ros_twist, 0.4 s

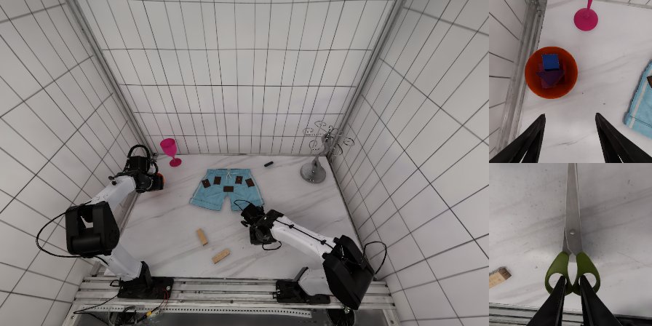R 182 -147 62, 19 3 -98, 10 -99 -1, 21. L 411 375 112, 48 10 -87, 20 -98 0, 68. Camera -124 -89 880, 67 2 -74, 2 -100 -1

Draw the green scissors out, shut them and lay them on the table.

right_twist: {linear: {x: -0.014, y: -0.141, z: -0.004}, angular: {x: -0.02, y: 0.01, z: 0.15}}
right_gripper: {position: 0.000}
left_twist: {linear: {x: 0.000, y: 0.000, z: 0.000}, angular: {x: 0.00, y: 0.00, z: 0.00}}
left_gripper: {position: 0.068}
